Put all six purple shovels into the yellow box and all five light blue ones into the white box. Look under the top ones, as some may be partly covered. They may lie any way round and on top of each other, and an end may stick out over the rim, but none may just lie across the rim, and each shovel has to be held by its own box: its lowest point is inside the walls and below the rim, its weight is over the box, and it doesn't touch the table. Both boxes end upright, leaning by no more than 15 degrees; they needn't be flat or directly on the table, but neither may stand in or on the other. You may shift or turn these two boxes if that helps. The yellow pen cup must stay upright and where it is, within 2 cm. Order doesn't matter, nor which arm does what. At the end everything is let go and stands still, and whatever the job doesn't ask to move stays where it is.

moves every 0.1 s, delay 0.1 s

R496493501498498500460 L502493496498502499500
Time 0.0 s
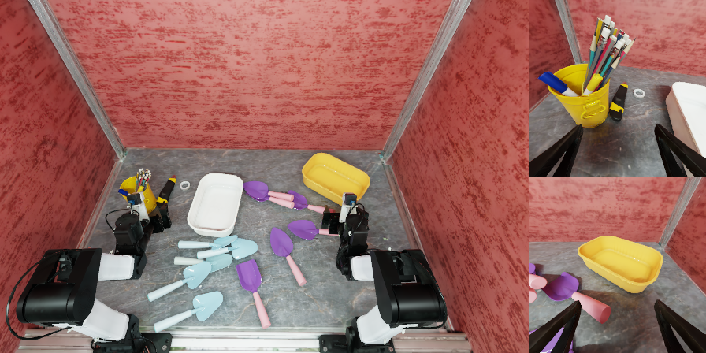C551 R568700379507530595600495494091 L410701378492531595599492511091

R492486502495495499460 L503487493496505499500
R476471508486485497477 L510475476488515498460
R461457513479475494500 L517468463480524497460
R446469513468465488500 L525479447469534500477
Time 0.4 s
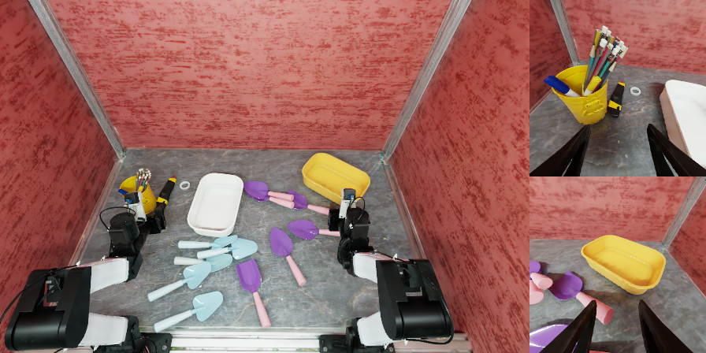C551 R566694382502535593600494500050 L410695375498535594599491506062

R436498505458458482500 L535502435459541502500
R433530496451455475500 L541531422450546508500
R434546489449454469500 L543540410446549512500
R439543484455455465500 L543529404451551517500
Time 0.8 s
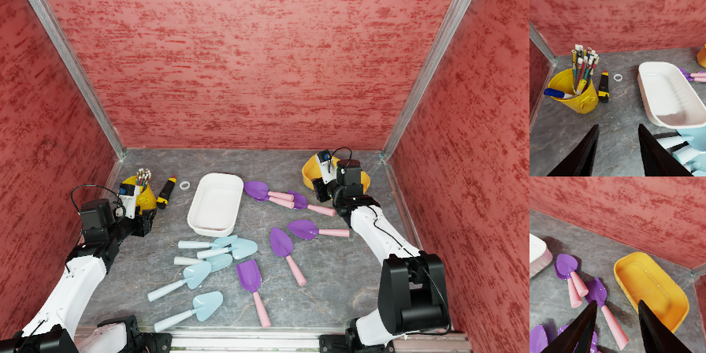C551 R546681394477560577590482540049 L415686363522559578597496476049

R445531482462456463500 L540519402455553521500
R460524480471463468500 L536515403462552526500
R475521479477470471500 L529514406467549529500
R494525478482481479500 L516512421475539528500
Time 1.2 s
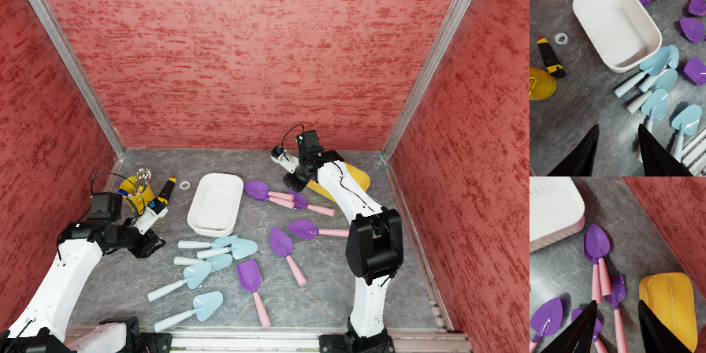C551 R525687397475586544557476579049 L428690340533588534574499433049

R503526483487490486500 L505507438482530525500
R508523487491495491500 L496508462490517517500
R505517492494498495500 L494510478494508511500
R503513494495498496500 L494510488497503506500
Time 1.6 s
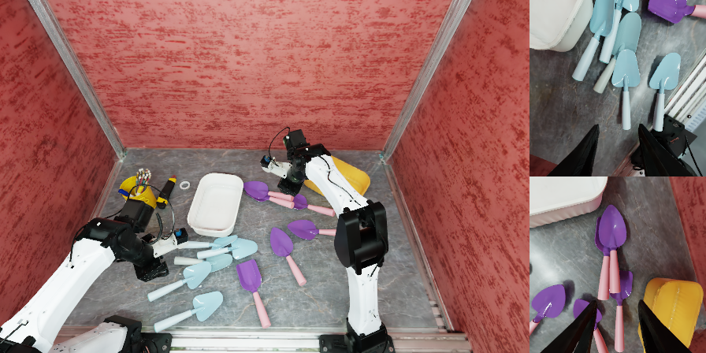C551 R523692394482593533544477587049 L433694324519598511549500413049

R503512494495499497500 L496511490497501504500
R503511494495499497500 L498506493
R503509494496499498500 L499502495
R503508494496499498500 L499501495
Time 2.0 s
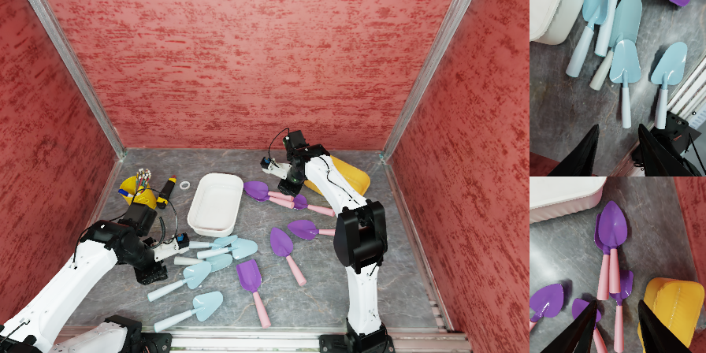C551 R523693394483593533543477587049 L432697323516598509547500412049

R502508494496499498500 L499501494
R502507494496500499500 L499501494
R501506496497500499500 L499500494
R501503497 L499500495
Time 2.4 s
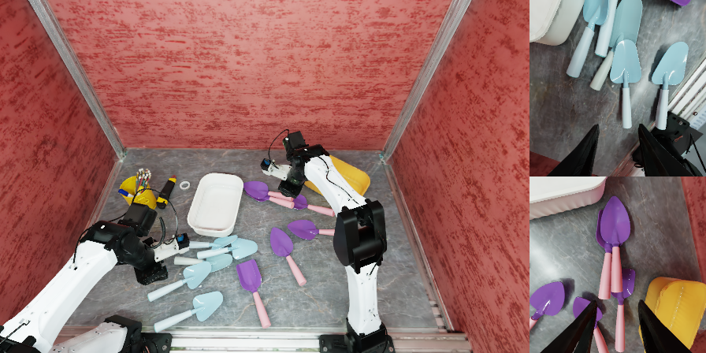C551 R524694393484594530542479588049 L432697323516598510547501412049

L499501496
L499501496
L499501497
hold
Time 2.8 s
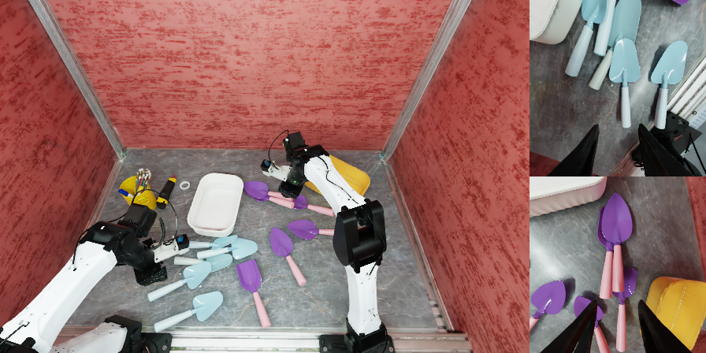C551 R524695393484594529542480588049 L432697322515598509547501412049

hold
hold
hold
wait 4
R497503501501500500523 L501506497
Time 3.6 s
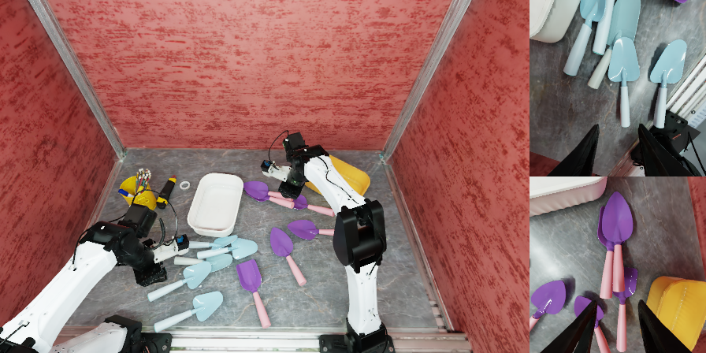C551 R524695393485594529542480588049 L432697322515598508547500412049

R494507502502500499523 L501512494500498499500
R488516504505501499513 L502528492500497499500
R481522506508501498500 L505539493501496499500
R480522509508501499500 L509546500502497499500
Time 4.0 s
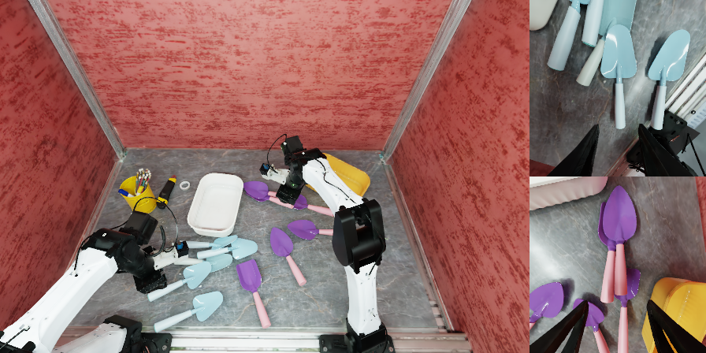C551 R523700392486595529541479589072 L431703317514599505549497413049

R483514514509502500500 L511546510504498499500
R490505517508503502500 L511538518506498498500
R496505514505504501500 L511532521507498498500
R499505510503503501500 L509519520508499498500
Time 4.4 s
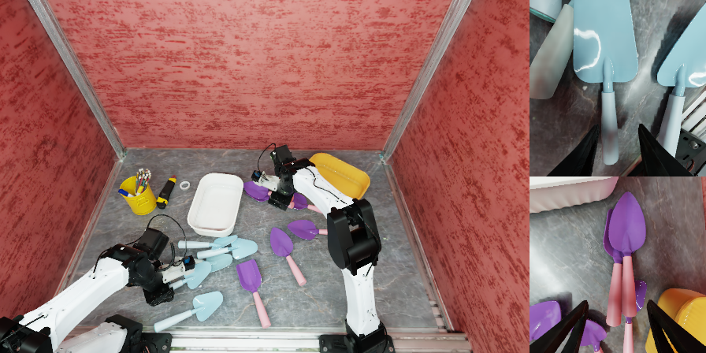C551 R517705392487593534539473588072 L433718315514599502550495414049

R500504507502503501500 L508510518507500498500
R500503505 L505503515506500498500
R500502505 L504501511504500499500
R499505506 L502502507503500499460
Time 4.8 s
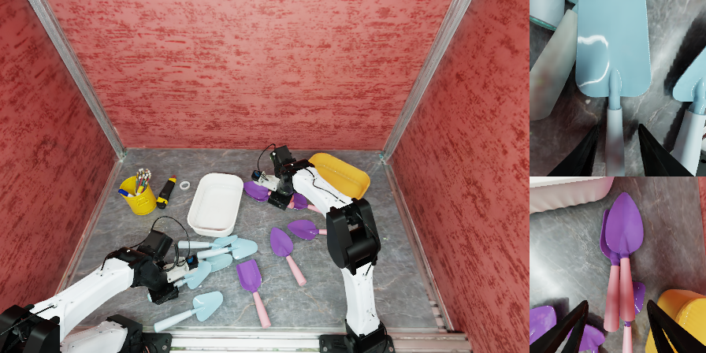C551 R517705394487593535540472587072 L434722318515599506551498414049

R499509507 L502503505502500500460
R498519510 L501502504501500500471
R497526512 L501501503501500500480
R496528512 L501497502500500500480
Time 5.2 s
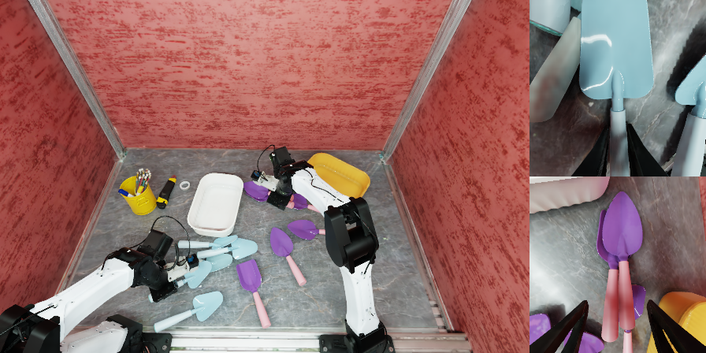C551 R517709395487592536541472587072 L435722319515598508551499414021

R497527512 L501494502500500500480
R498517510 L501478502
R498510508 L501462503
R499503506 L501444504
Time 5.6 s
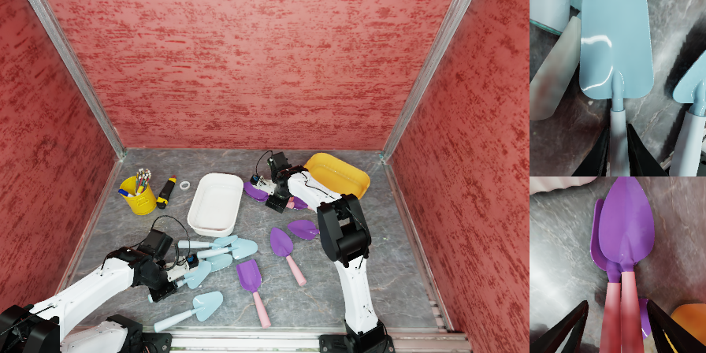C551 R516717398488593535541473587072 L435720319515599507551499414021

R500501504 L501435501
R501501503 L498448495
R501501502 L497464490496500501490
R501502501499501500460 L496483488495500502490
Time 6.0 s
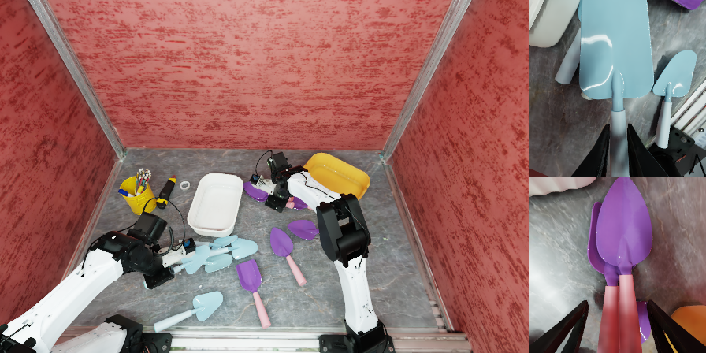C551 R515717399487592536541472587072 L436702322517598512551502414021

R501503501499501500460 L497491490496500501490
R501502501500500500460 L498493496
R501501501500500500460 L500492499
R502498503500500500460 L501492501
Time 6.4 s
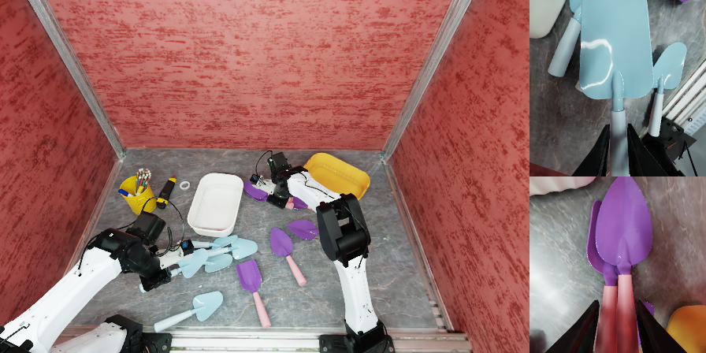C551 R515717399487592536541472587044 L435701319515599507551498414021

R503495504500500500460 L501492502
R507481508 L501493503
R510466511 L501495502
R509449511 L501498500
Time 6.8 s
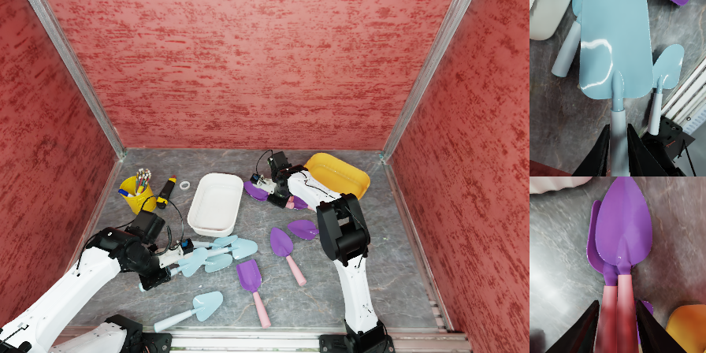C551 R516716400488593535542473586044 L435699319515598508551499414021

R506438507
R503450499
R502466493497497499490
R503486489495497498490
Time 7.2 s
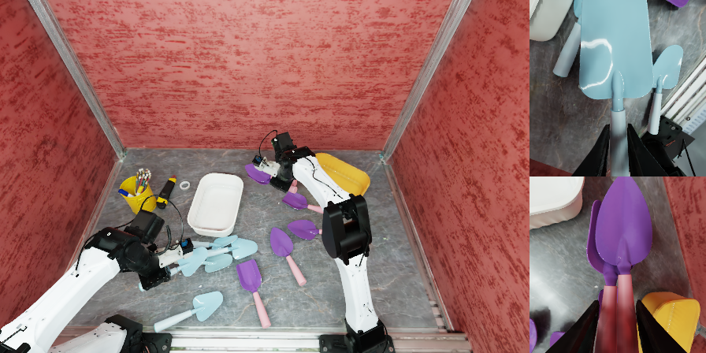C551 R518699405487591540544470584044 L435699319516598508551499414021

R502493491496498499490
R501496495498498500490
R500495498
R499494499
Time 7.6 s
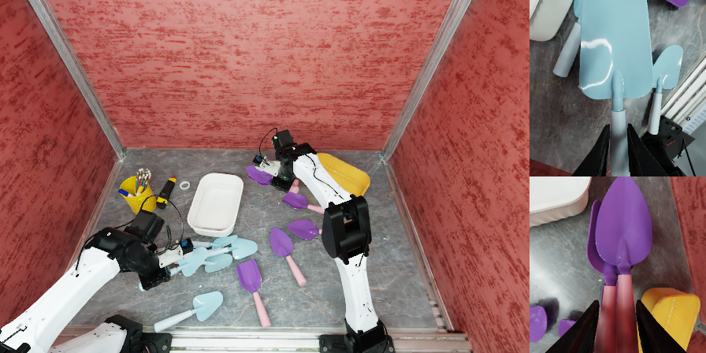C551 R518698402488593536543472586044 L435699319516598508551499414021

R499494500
R499494500
R499493501
R499494501
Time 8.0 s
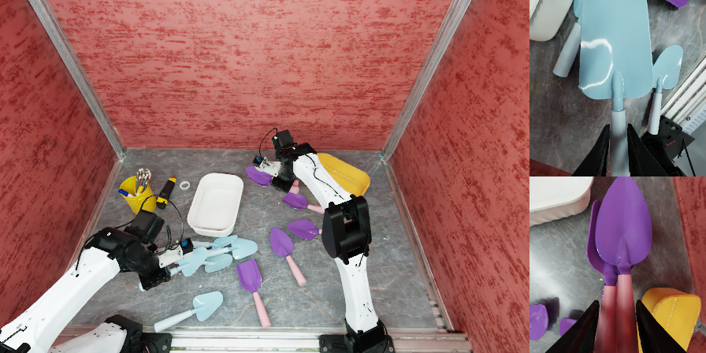C551 R518698402488593535542473586044 L435699319516598508551499414021

R499495501
R499496501
R499497500
R500497501
R500498500
R500498500
R500498500
R500498500
R500498500
R500498500
R500498500
hold
R500498500
hold
R504498501 L501500505500499501490
R509497502 L503500509500498501490
R530497508501501499490 L509500531500491501490
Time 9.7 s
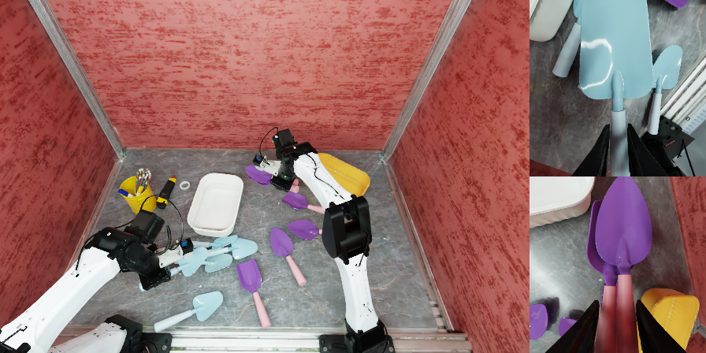C551 R519697402487593535542473587044 L435699319516598508551499414021

R549497512502502499490 L516498552501484500490
R570497517503503498490 L523497576504477500490
R581496519504503498490 L526497588505473501490
R581495521505501498490 L527496594506470501490
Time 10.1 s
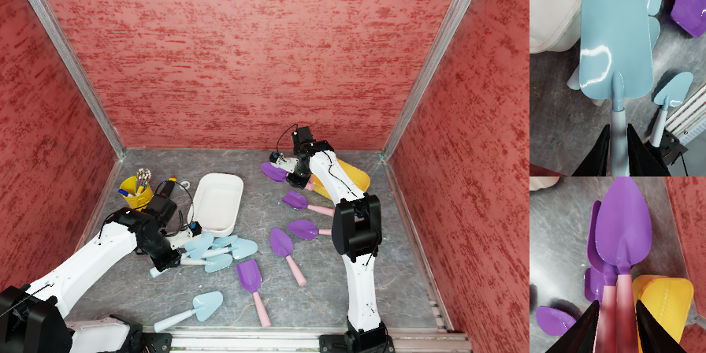C551 R536697406490592537546472584044 L440700333514599505562495422021

R579496520505500499490 L526497595506468501490
R574497520505498499490 L524498592505467502490
R572498521504498499490 L523499588503467502490
R560501521504497499490 L520500576502471502490
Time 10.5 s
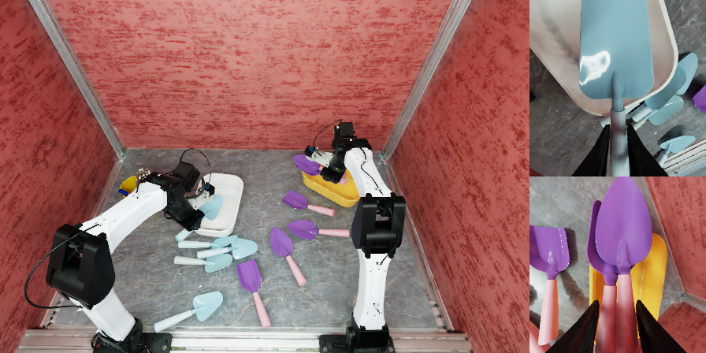C551 R565695413494590542551466579044 L450700364511599513582498442021

R550511518501497499490 L515502562500474503490
R528531508496496500490 L507512536498480504490
R511541504495496501490 L501521519497486504490
R499551501495496501490 L497535504497491504490
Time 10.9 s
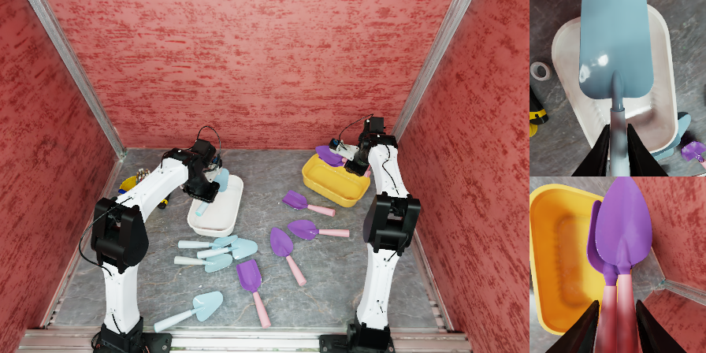C551 R583693418496588548551460576044 L457700385510598517592498462021

R496557501496497501490 L496543502498494504490
R495558502497498501490 L496549502500496503490
R495554505 L498551505501498503490
R495546507 L499544507502498503490
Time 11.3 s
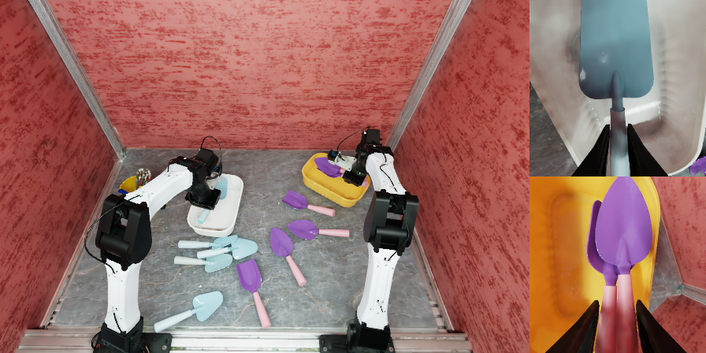C551 R584706417495590544550464579044 L456711383507599513594497466021

R495543507 L500536510503498502490
R495535505 L500525509504498502490
R495531502 L499518507503499502490
R495527500497498501518 L498513505502499503520
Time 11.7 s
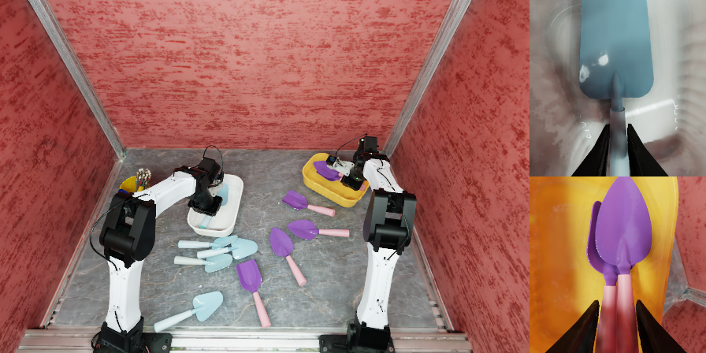C551 R584713418496588547549461578044 L457720384508599514594497467021

R494524499497498501518 L498512504501499503520
R494517498496498502516 L497506502500499503517
R493510496495499502500 L497499501500499503500
R491487492493498502489 L496477499500499503509
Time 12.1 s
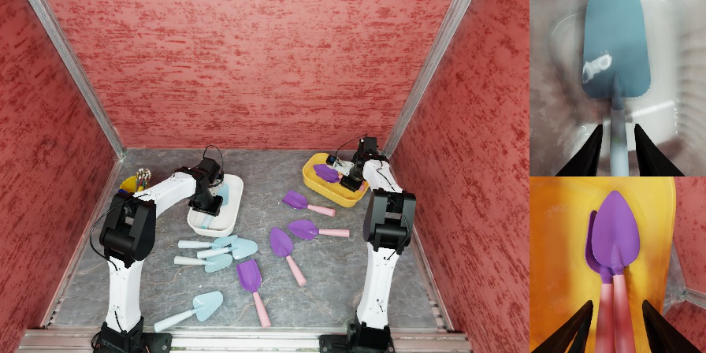C551 R584713419496587548549460577060 L457720385508598516594497467039

R488463489492497502489 L496455498500500503509
R471451471486493503493 L494436481501504503505
R455454449478490504500 L490425462501509503500
R438476425468486505500 L484434432500516503500
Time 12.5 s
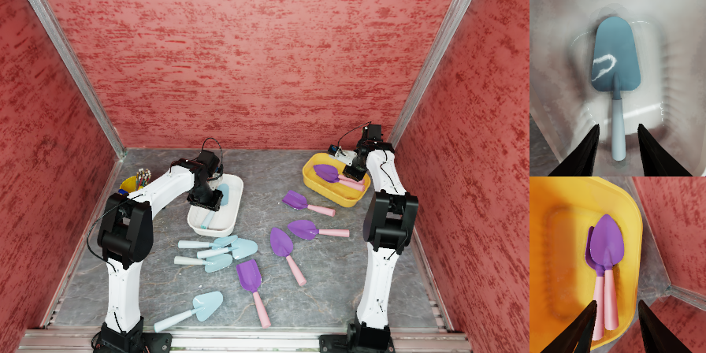C551 R582699419494588547548461579049 L457709384508598516594498466048

R428489413464484506500 L481451413499521504500
R437501417466486505500 L478480402497524505500
R451506428470489504500 L481495404497526504500
R470512449478494503500 L483502409498526503500
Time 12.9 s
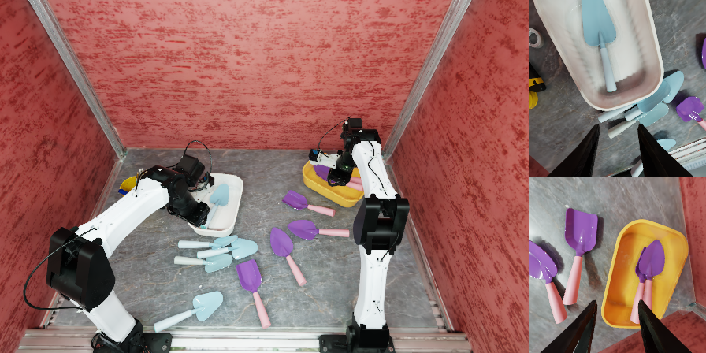C551 R561692401485596522536485592049 L451692357510598516586500449048

R484518465484497502500 L484502412499527502500
R493519477489499501500 L484501412500527501500
R494515485493499501500 L483501411500526502500
R494508490496499501500 L483502413499525502500
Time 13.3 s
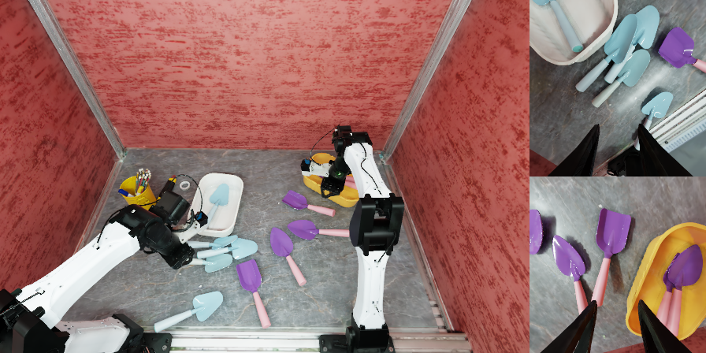C551 R557697392483598508532497595049 L446691328514598514569500428048

R495502492497500501500 L482504415498524503500
R495499493 L482507431497518504500
R495499492497500501500 L483509446496512505500
R495500492497499501500 L487515471496503506500
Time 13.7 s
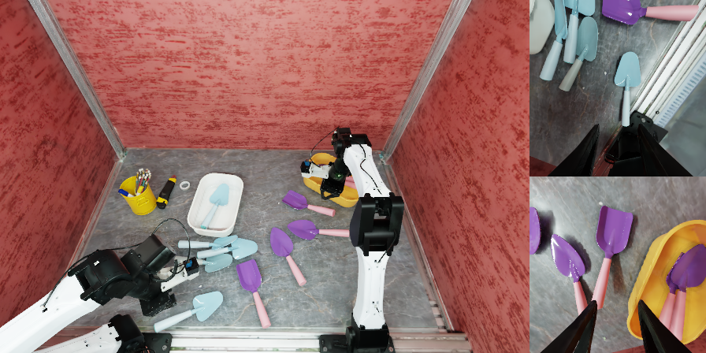C551 R557698392483598508532498595049 L443690302521597511545501411048

R495500492497500501500 L491520487497499506500
R496500492497500501500 L494519498499496505500
R497501492497500500500 L497514502501497503500
R498502494497500500500 L500507505502497501500
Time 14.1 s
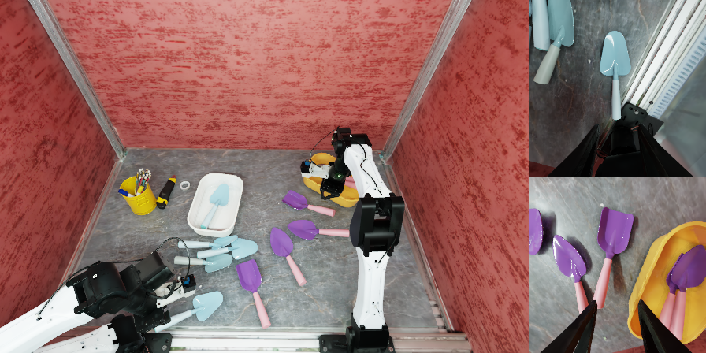C551 R556697392483598508532498595049 L441695295517598506542498409048

R499502495 L500505506503498501500
R500502498 L499503505503498501500
L499503505502498501500
L498503504502498502500
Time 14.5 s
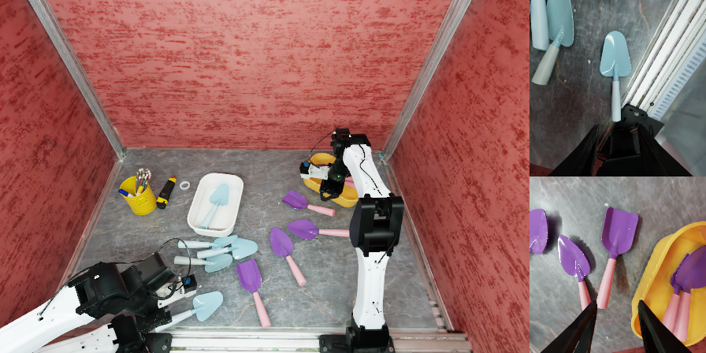C551 R556698390483598506532500595049 L441695295517598506543498410048

L498503504502498502500
L498503504
L499502503
L500501502
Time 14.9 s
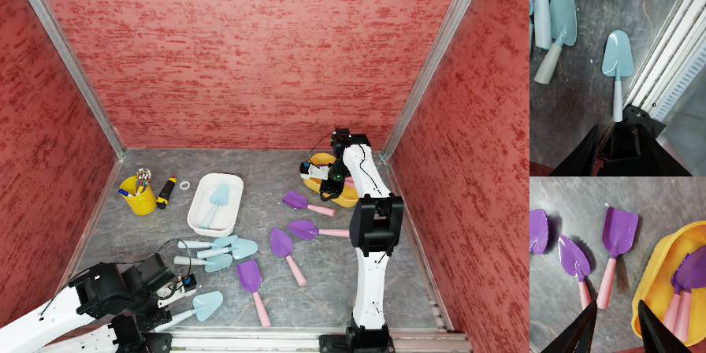C551 R556698390483598506532500595049 L441696296516598508544500410048

hold
hold
hold
hold
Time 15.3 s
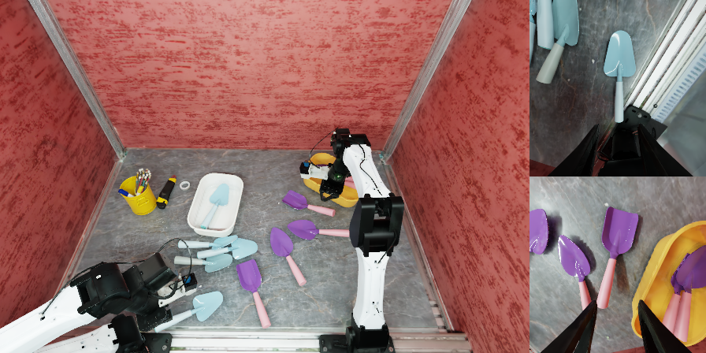C551 R556698390483598506532500595049 L441696297516598508545500411048

R499501499500502500500 L500506499
R498501498499504500500 L501511499500502499500
R494510495499511500500 L503526500
R489516494501516500500 L507536502
R486528495502518500500 L510543504
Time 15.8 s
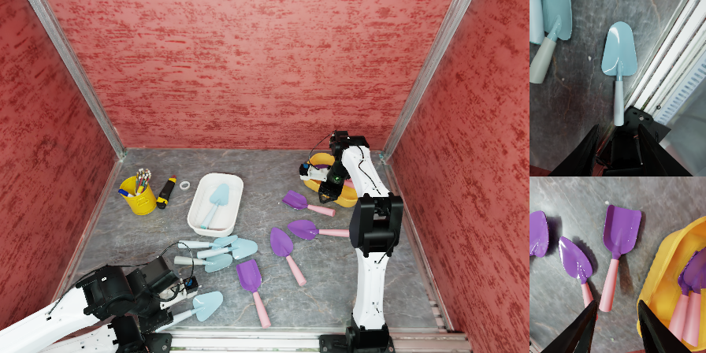C551 R555701388483598503538504593049 L440702296514599507544500410048

R486531504505519499500 L514543507502501496500
R490532514507514499500 L517534509502500495500
R494533519508510499500 L517527510503500495500
R497527520508506499500 L516515510503500494500
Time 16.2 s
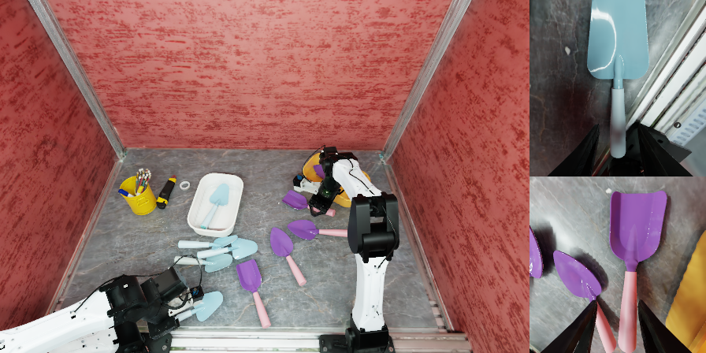C551 R549712383483599502550507586049 L441717296512599505544500410048

R498525518507504499500 L513509508503500495500
R499519514505502498500 L510505506502500496500
R500517511503501498500 L508504504502500497500
R501514508 L505505502
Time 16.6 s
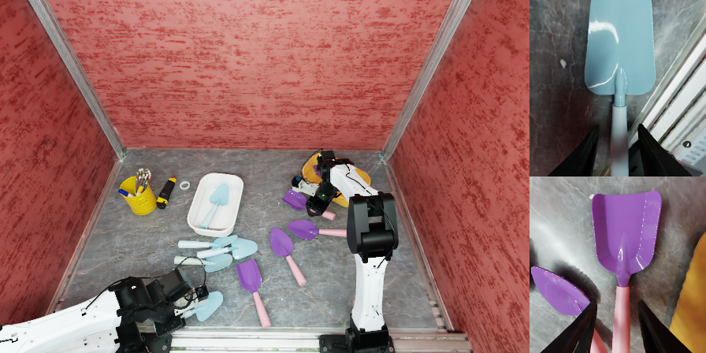C551 R548717387483598508554502584049 L444721298515599507543500410048

R503513505 L504505502
R503513503500501498460 L503503502
R503514503499501498460 L503501501
R503513502499500498472 L502501501500500499460
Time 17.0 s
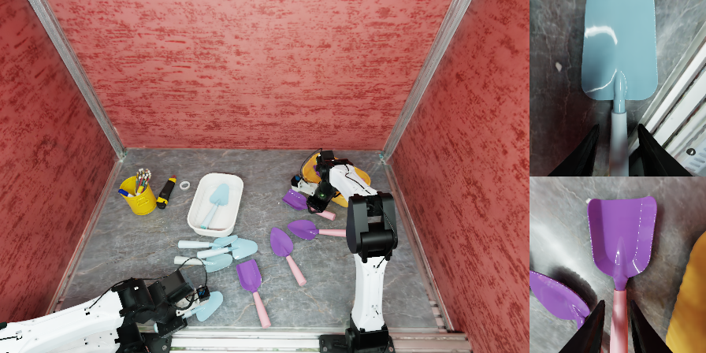C551 R548717388483598510554501584022 L445723298516598508543500410048

R503511502499500498485 L502501501500500499460
R503508501499500498486 L501500500500500499472
R503505501499500498486 L500499500500500499480
R503490501 L503496502499500500480
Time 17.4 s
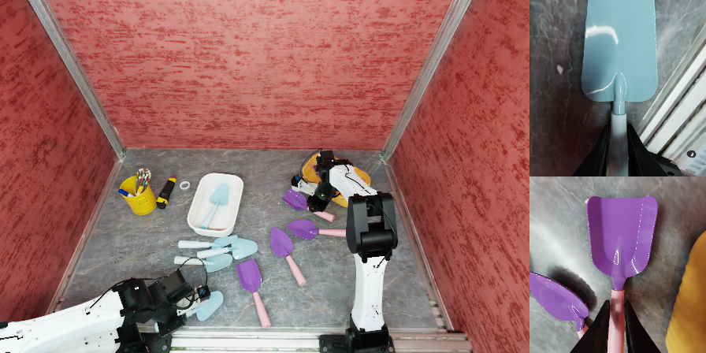C551 R548717388483598510554501584016 L445723298516598508543500410021

R503474501 L506493503499500500480
R503456502 L515476509
R502444502 L523460514
R503452499 L522444514
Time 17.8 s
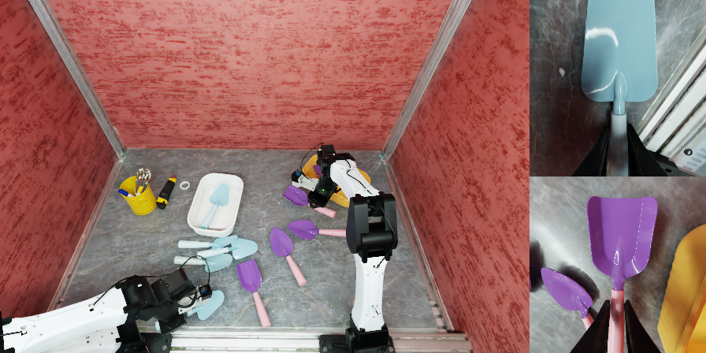C551 R548710389483598510554500584016 L447720299515599507543500410021

R503464494 L514438509
R504482491496500498490 L502450501
R503491492497500498490 L494465495498501503490
R503495496 L490483492497501504490
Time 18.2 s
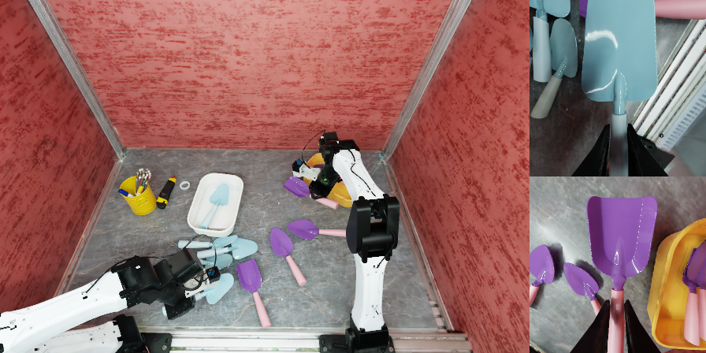C551 R548699389483598510554501584016 L454703304519598510544501410021

R503496499 L492491493497501503490
R503496501 L496494496
R502496502 L499493499
R502496502 L501493500
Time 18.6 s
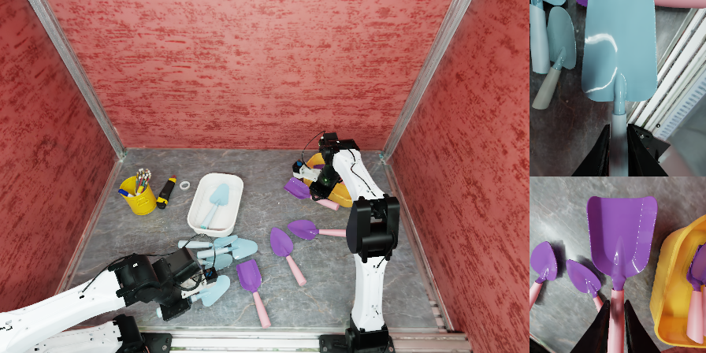C551 R548699388484598508554502584016 L452702302515599507544500410021

R501496503 L501492501
R501497502 L502493501
R500498502 L501496500
hold
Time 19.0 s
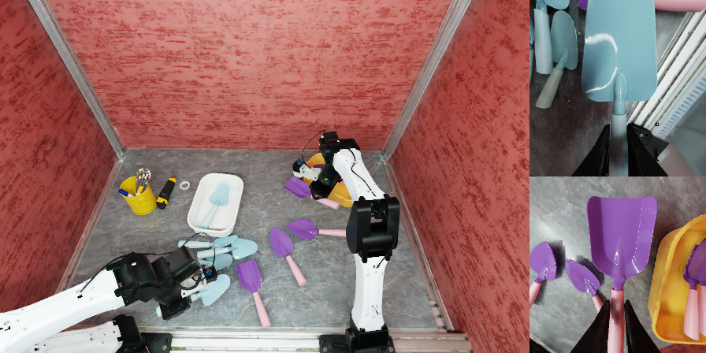C551 R548699388485598509554501584016 L452700303515599507543500410021

hold
hold
hold
hold
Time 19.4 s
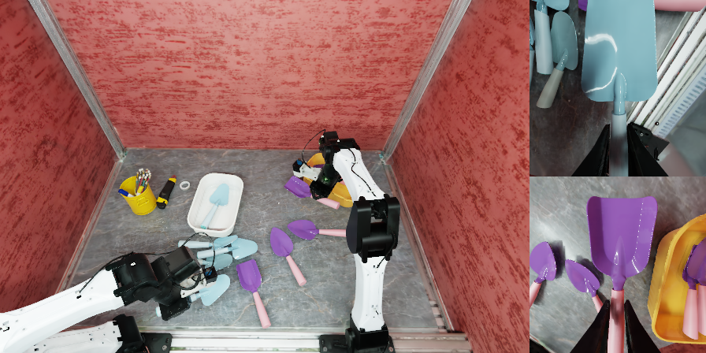C551 R548698389485598509554501584016 L452700303516598507543500410021

hold
R504499504501501500490 L501500505500497500490
R509497508502502499490 L502500511500495500490
R526497526506505496490 L507499536500486500490
R545500542509509493490 L513499558500479500490
R560506553511512491490 L520499580502472499490
R565511554511513489490 L523500590503469498490
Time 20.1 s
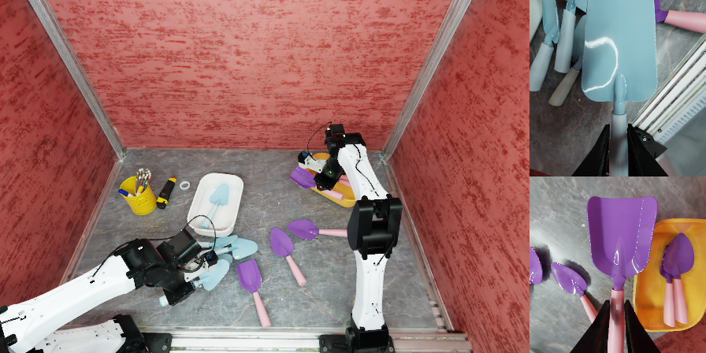C551 R555694397489598518559492580016 L453700313512599507557499418021

R550518542508509491490 L523499595505466498490
R534521532507506492490 L522498598505464498490
R517532518504502495490 L520500598504462499490
R508541512503501497490 L517502597503461500490
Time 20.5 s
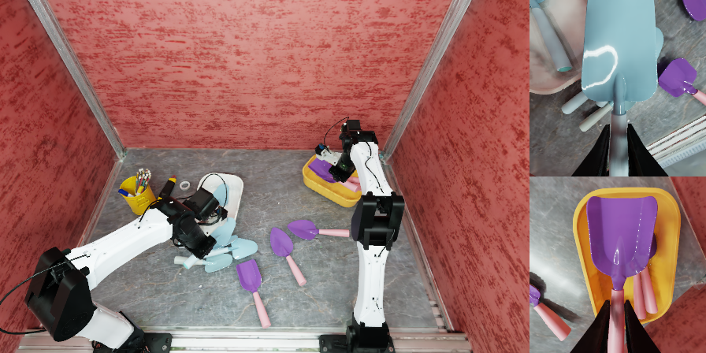C551 R570698409499596527566481573016 L461699343510599511581498441021

R505545507 L514503591502461501490
R504536507 L511504585501461502490
R504519511505500499490 L504508563499467503490
R503511511505500499490 L499513544498473503490
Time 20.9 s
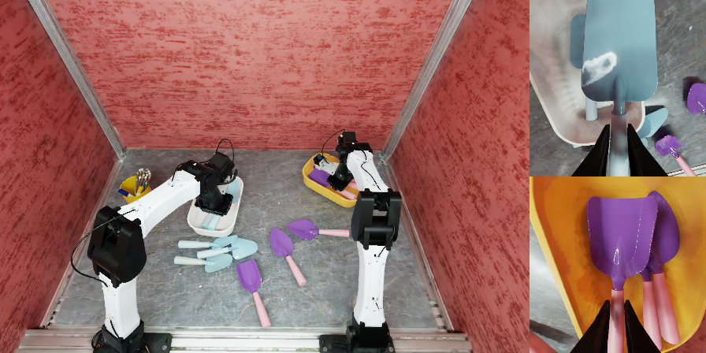C551 R571712408501597524566482573016 L469699375508598519596497473021

R503505509505500499526 L493527518496481504490
R503506506503500499526 L491539506496488504490
R502499502501500500520 L492549500497492504490
R502489501 L493556501498494504490
